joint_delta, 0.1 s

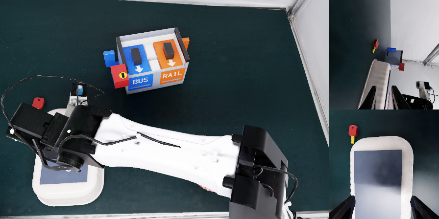R joints 70 121 104 -52 16 68, 211 142 121, 37 23 -90, 2 -97 -24, 80. L joints 66 98 28 -50 75 31, 205 365 77, 83 -51 -23, 19 -12 97, 21. Camera 1 2 714, 43 -10 -90, -5 -99 9

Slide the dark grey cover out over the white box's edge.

R502504488515500500501 L500500500500500500499
